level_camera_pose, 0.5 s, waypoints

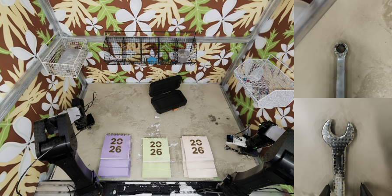R 536 777 242, -6 100 3, 38 0 92, 38. L -375 776 393, -12 97 20, 84 -1 54, 36. Camera 795, 0 78 63, 100 0 0
R634694310494600503538500592038 L406694348488597520584499554036

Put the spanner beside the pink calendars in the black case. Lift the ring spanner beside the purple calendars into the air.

R633696310494600502538500593038 L407696348488597519584500554034
